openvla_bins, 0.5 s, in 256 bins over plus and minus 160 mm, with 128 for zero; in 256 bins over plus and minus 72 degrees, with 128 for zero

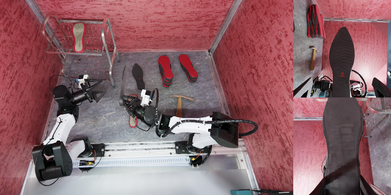R -111 10 771, -77 -56 30, 0 47 88, 49. L -231 -55 802, 88 -42 23, 0 -48 -88, 94. Camera 955, 1 -46 -89

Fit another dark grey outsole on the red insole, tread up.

128 128 128 128 128 128 93 168 151 118 132 127 127 255
